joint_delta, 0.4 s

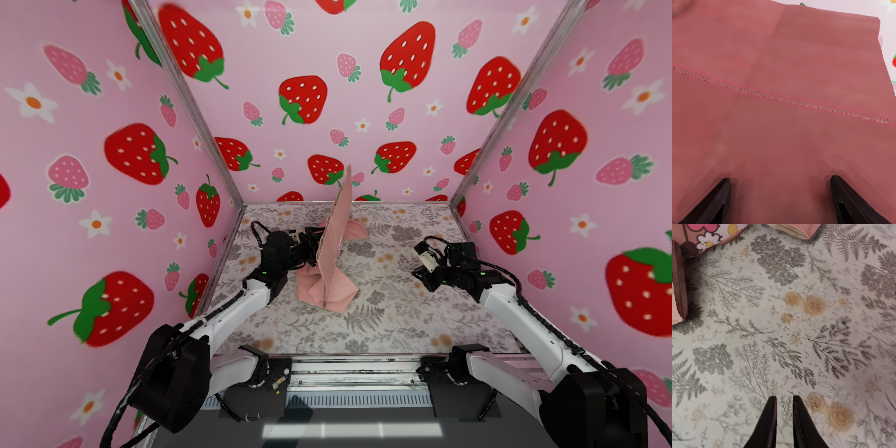R joints 5 64 41 -34 -21 -26, 272 -222 132, 47 41 -78, 61 -79 -5, 14. L joints -21 74 39 23 29 -98, 341 90 245, 62 -76 -18, 31 2 95, 73. Camera -52 63 799, 64 0 -77, -1 -100 0

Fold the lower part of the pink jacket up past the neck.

R646463425605499550497 L501510498533555486485
